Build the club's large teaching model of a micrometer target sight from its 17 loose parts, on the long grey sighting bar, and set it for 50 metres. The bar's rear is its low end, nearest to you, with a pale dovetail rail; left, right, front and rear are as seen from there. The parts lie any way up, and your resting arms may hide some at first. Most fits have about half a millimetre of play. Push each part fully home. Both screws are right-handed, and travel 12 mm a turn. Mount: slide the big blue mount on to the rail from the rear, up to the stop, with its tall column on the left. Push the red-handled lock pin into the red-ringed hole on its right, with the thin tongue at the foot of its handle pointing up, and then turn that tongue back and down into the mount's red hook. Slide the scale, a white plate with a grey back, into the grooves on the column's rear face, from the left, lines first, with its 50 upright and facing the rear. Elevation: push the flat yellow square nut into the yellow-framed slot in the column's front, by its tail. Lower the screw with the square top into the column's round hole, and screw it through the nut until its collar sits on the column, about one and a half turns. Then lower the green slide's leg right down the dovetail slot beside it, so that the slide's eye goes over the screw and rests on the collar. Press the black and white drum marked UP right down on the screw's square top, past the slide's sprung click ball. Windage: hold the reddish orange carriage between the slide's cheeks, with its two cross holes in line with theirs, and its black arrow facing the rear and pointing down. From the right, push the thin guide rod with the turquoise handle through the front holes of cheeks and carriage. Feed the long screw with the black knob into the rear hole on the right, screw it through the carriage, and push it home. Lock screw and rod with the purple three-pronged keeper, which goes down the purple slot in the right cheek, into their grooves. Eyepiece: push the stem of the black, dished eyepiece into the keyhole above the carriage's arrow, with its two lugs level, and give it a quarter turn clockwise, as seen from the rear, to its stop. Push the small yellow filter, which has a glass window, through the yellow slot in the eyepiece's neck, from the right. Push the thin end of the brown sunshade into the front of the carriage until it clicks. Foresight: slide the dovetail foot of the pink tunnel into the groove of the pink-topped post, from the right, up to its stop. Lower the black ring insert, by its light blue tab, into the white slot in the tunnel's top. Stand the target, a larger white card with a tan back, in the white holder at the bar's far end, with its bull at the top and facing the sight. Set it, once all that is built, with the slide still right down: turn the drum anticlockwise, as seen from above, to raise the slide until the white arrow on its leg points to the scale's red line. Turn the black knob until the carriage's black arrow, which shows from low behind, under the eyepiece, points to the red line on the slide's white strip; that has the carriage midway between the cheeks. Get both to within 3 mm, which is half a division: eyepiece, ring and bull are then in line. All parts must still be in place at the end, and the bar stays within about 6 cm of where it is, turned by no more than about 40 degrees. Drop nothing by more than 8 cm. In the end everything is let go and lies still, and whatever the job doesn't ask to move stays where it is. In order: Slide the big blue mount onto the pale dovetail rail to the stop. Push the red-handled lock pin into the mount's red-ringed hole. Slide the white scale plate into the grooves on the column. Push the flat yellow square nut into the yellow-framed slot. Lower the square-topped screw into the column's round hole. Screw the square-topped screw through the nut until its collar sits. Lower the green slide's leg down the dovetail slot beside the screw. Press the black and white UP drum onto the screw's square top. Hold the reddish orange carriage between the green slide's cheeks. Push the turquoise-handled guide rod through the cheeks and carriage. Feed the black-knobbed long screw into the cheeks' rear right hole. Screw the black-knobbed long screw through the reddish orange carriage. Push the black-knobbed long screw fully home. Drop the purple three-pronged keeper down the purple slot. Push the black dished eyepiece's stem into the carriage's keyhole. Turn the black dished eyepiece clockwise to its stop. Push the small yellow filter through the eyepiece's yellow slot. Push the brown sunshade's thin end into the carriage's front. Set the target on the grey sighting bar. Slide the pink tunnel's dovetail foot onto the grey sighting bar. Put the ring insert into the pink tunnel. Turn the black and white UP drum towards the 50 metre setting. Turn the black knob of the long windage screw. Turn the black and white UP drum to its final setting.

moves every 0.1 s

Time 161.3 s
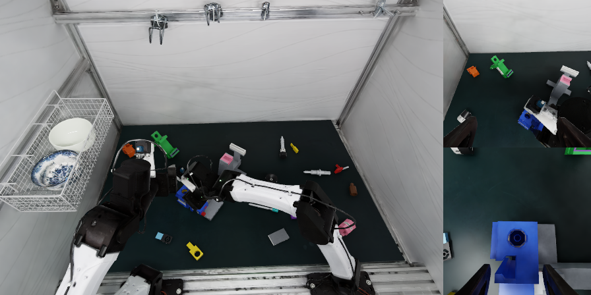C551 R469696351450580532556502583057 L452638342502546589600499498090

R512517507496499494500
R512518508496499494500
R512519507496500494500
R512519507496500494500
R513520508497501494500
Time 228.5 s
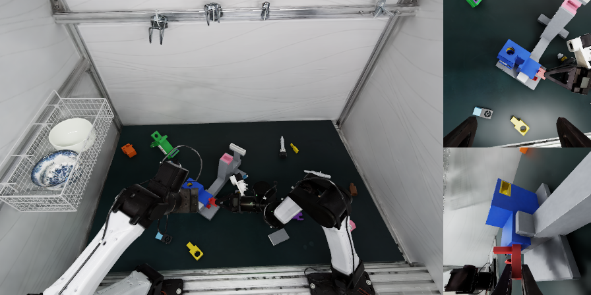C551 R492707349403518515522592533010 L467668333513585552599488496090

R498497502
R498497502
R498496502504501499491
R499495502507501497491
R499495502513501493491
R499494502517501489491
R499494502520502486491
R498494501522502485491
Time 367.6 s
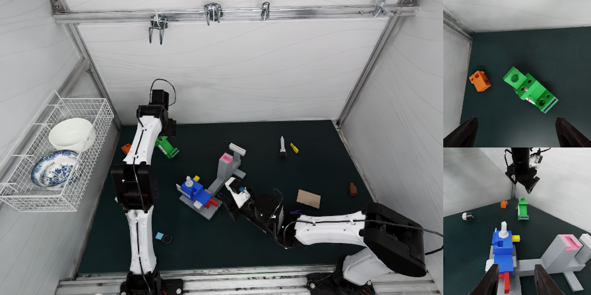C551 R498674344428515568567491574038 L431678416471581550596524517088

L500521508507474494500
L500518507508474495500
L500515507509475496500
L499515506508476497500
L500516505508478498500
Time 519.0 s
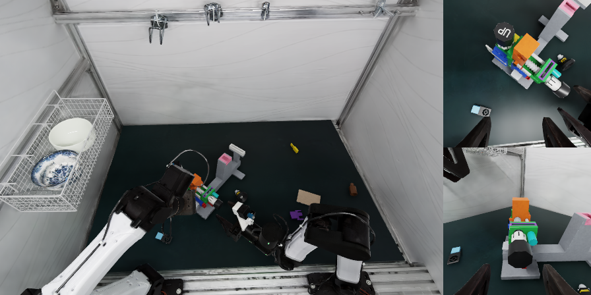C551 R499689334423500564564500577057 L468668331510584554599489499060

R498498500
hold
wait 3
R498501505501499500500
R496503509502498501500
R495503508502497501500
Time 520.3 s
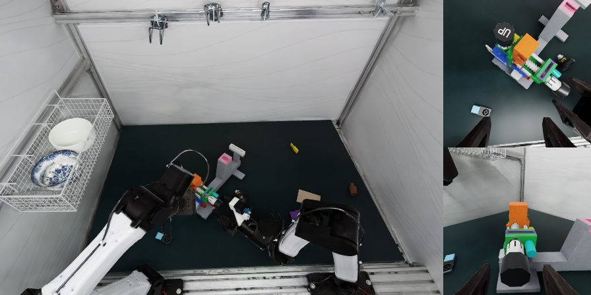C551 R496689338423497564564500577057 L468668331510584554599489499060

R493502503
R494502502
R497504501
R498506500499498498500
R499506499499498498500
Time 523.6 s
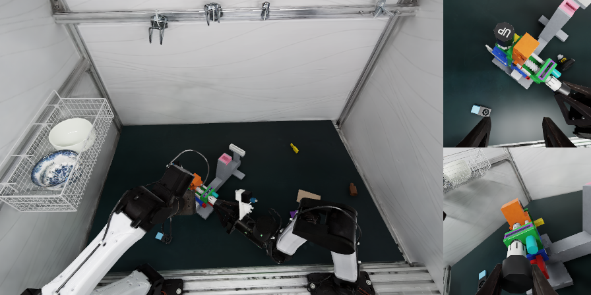C551 R494689339422497562553547570030 L468668331510584554599489499060

R497499503438497552490
R496500503437497553490
R497500503437497553490
R496500503437497553490
R497500503445497547490
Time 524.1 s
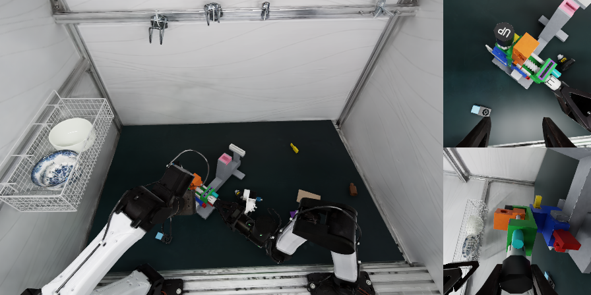C551 R494690339422497563504599510030 L468668331510584554599489499060

R497500503453498540490
R498501501467498528490
R499502500479499518490
R499502500489499510490
R499502500494500505490
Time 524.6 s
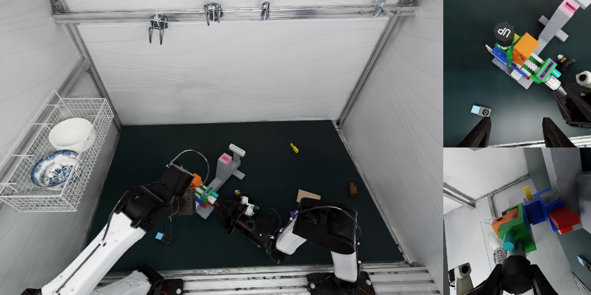C551 R494690340422497563471591469030 L468668331510584554599489499060

R499502500497500503521
R499502500498500502521
R499501500499500501515
hold
hold
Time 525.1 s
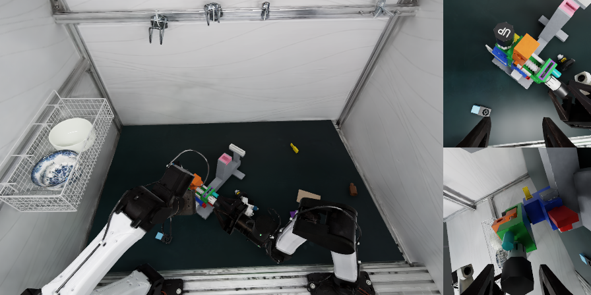C551 R494690340422497563470589467049 L468668331510584554599489499060

hold
hold
hold
hold
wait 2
R500499500510501492500
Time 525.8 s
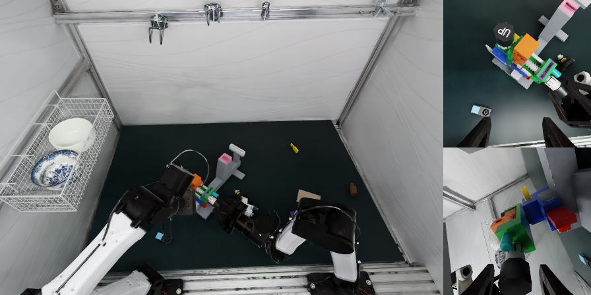C551 R493690340422497563470590467049 L468668331510584554599489499060

R500499500520501484500
R500499500536502471500
R501499500547502461500
R501498500556503454500
R501498500560503450500
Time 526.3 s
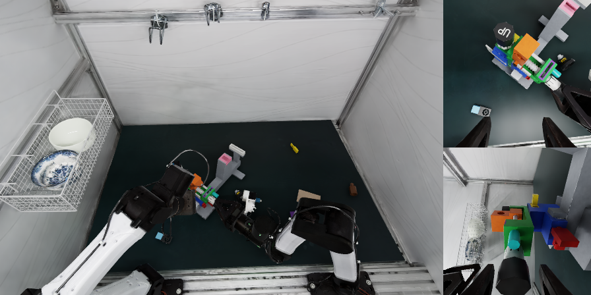C551 R493691340422497563500600504049 L468668331510584554599489499060

R501497500563503448500
R501497500564503447500
R501497500565503447500
R501497499565503447500
R501497499565503447500
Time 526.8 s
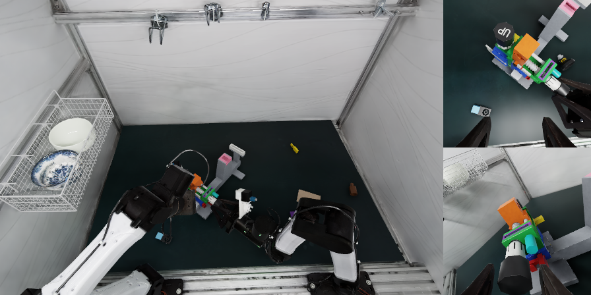C551 R493690340422497562555545571049 L468668331510584554599489499060

R501497499564503447500
R501497499564503447500
R501497499564503447500
R502497499564503447500
R502497499564503447500
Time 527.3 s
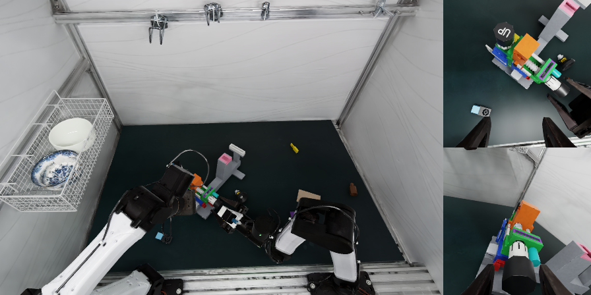C551 R493690339421498562554450567049 L468668331510584554599489499060

R502497499564503447500
R502497499564503447500
R502497499563503448500
R502496499562503449500
R502496499552503457500
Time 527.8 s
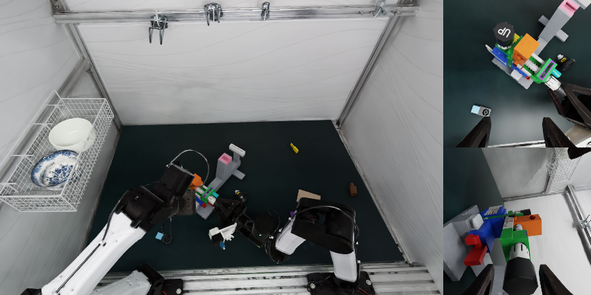C551 R493691339422499562505400504049 L468668331510584554599489499060

R502496499542502465500
R502496499527501478500
R502496499516501487500
R502497499508501494468
R502496499505500497468
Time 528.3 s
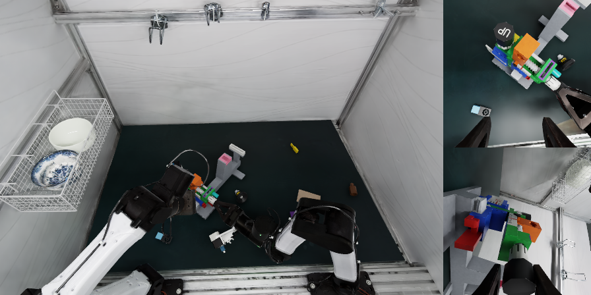C551 R493691339422499563482405476032 L468668331510584554599489499060

R502497500503500499482
R502497499502500499487
R502497499501500500487
R502497499500500500487
R501497501
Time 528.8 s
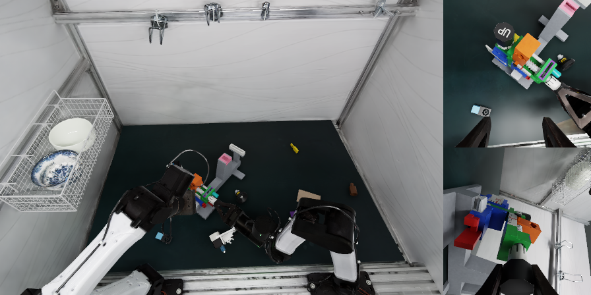C551 R493690339422499563481406474030 L468668331510584554599489499060

R500497502
R499497502
R499497501
R499497501
R499497501
R499497501
R499497501
R499497501
R499497501
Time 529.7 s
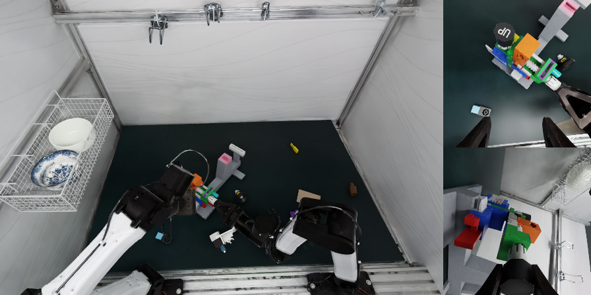C551 R493690339422499563480406474030 L468668331510584554599489499060

R499497501
R499497501
R499497500
R499497500
R499497500
R499497500491500510490
R499498501481499518490
R499498501466499530490
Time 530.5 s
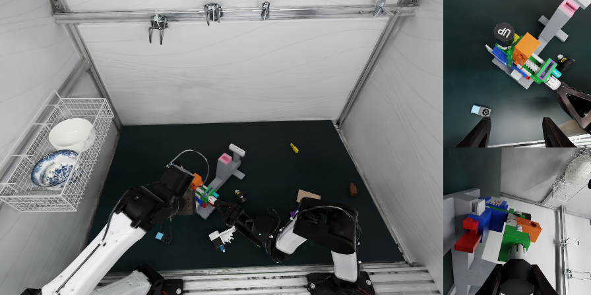C551 R493690339422499562485403480030 L468668331510584554599489499060

R499498501455498540490
R499498501447498546490
R499498502442498550490
R499498502440498552490
R499499502438498553490
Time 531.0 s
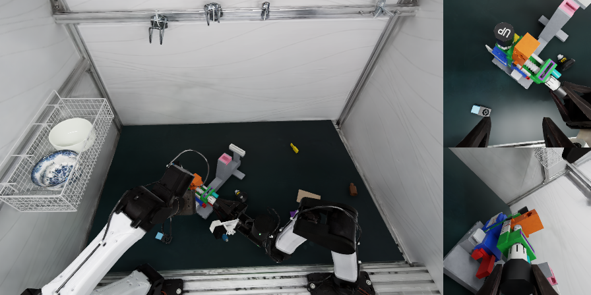C551 R493690339421499561537420546030 L468668331510584554599489499060

R499499503438498553490
R499499503437498553490
R499500503437498553490
R499500503437498553490
R499500502437498553490
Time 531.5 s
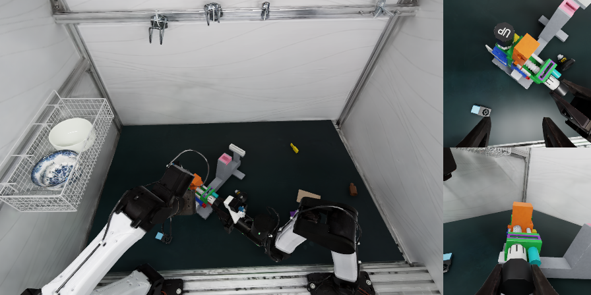C551 R492689340421498561562495579030 L468668331510584554599489499060

R499501502438497553490
R499501502438497553490
R499501501438497553490
R499501501438497553490
R498501501438497553490
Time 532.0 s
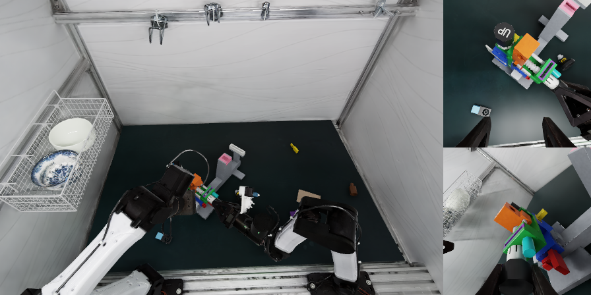C551 R492689341422497562530586541030 L468668331510584554599489499060

R498501501439497552490
R498501501440497552490
R498501500449498545490
R498501500457498538490
R500501499472499526490
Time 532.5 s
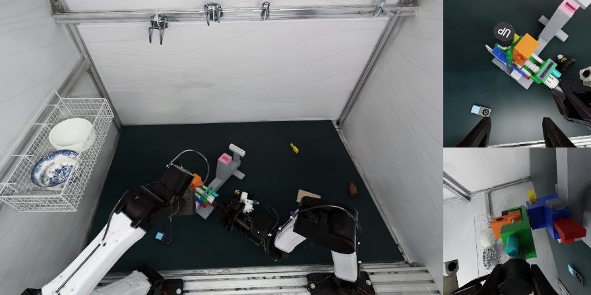C551 R492690341422498563480595478030 L468668331510584554599489499060

R501501498483499516490
R501500497492500509490
R501500498496500505490
R501500498499500503521
R502500498500500502521
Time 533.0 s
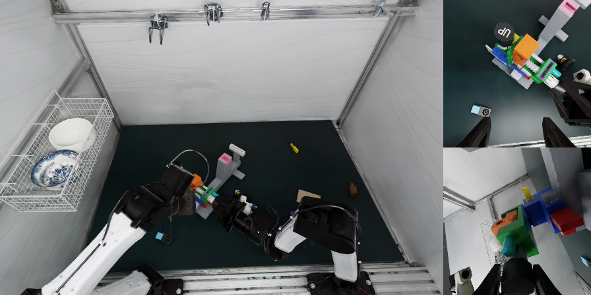C551 R492689341422497563470589467042 L468668331510584554599489499060

R501501497501500501515
R501504498
R502508499
R502509500499501497500
R502509500499501497500
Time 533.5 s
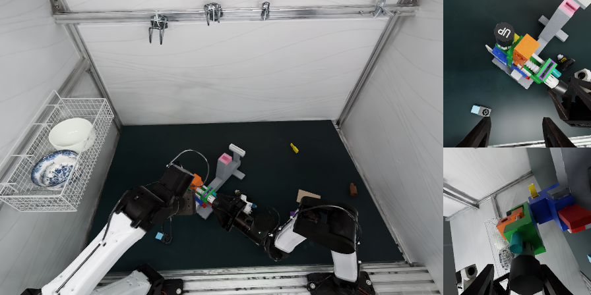C551 R492687341422494563467589468049 L468668331510584554599489499060

R501509500499500497500
R501508500
R501507500
R500504500
R500502500
